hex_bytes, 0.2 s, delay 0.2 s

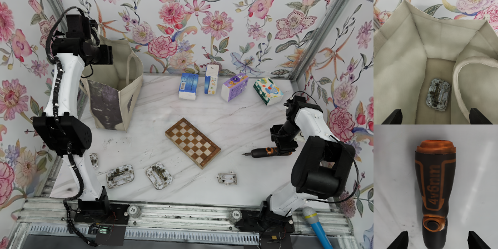R 375 777 410, 0 100 2, 11 2 -99, 62. L -330 547 681, -3 70 72, 100 1 3, 68. Camera 859, 0 83 55, 100 0 0

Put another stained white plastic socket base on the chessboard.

8008008008008008005937FC8037FE800800800454
